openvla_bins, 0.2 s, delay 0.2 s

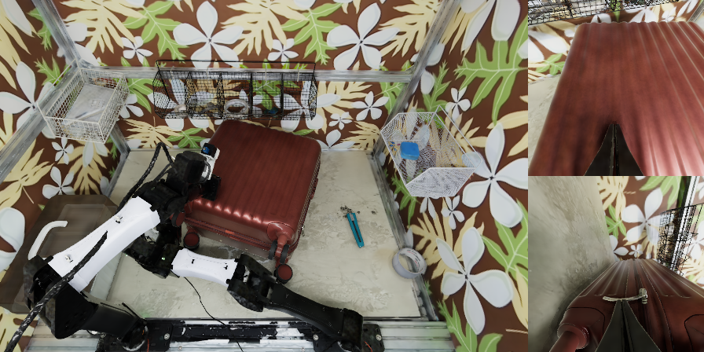R -292 136 902, 13 -66 74, 15 -72 -68, 0. L -149 10 806, 28 -17 94, 93 30 -22, 0. Camera 899, 1 -62 -79

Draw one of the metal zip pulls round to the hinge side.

128 128 128 128 128 128 0 129 128 128 128 128 128 2
